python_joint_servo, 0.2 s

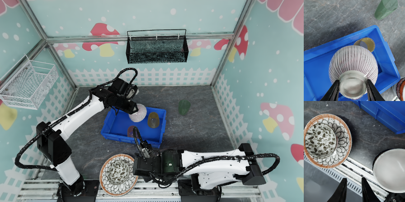R joints 87 68 59 -60 15 58, 55 -52 174, 27 32 -91, 47 -87 -17, 24. L joints -34 103 97 -53 10 -3, 358 31 218, 32 -42 -85, -57 -80 18, 41. Camera -129 -76 880, 63 0 -77, -1 -100 -1
right.servo_j([1.521, 1.180, 1.027, -1.052, 0.268, 1.015])
right.gripper.move(0.024)
left.servo_j([-0.593, 1.789, 1.692, -0.926, 0.183, -0.058])
left.gripper.move(0.041)

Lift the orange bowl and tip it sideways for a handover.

right.servo_j([1.565, 1.261, 0.997, -1.162, 0.370, 1.077])
left.servo_j([-0.594, 1.835, 1.755, -0.967, 0.041, -0.018])
left.gripper.move(0.026)
